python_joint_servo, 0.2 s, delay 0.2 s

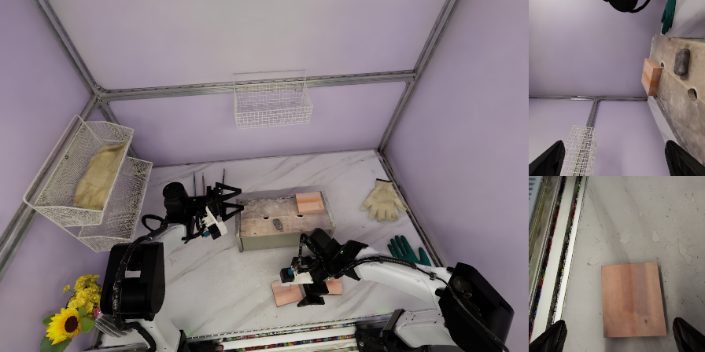R joints 40 82 43 -31 -32 -50, 151 -45 74, -15 58 -80, 99 15 -8, 91. L joints -4 105 56 51 83 87, 375 113 243, 6 -100 0, -2 0 -100, 80. Camera -50 55 882, 63 -4 -78, -8 -100 -2
right.servo_j([0.702, 1.435, 0.747, -0.548, -0.561, -0.876])
right.gripper.move(0.091)
left.servo_j([-0.070, 1.827, 0.976, 0.889, 1.445, 1.511])
left.gripper.move(0.080)

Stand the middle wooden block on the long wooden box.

right.servo_j([0.708, 1.440, 0.732, -0.467, -0.573, -0.908])
right.gripper.move(0.092)
